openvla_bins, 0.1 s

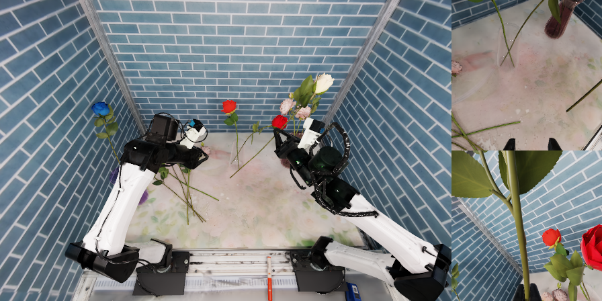R 172 -61 610, -43 -77 48, 69 6 72, 4. L -83 19 659, 57 8 82, 75 34 -56, 26. Camera 876, 1 -65 -76

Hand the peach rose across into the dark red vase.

139 122 128 130 138 128 0 124 129 136 122 122 124 71
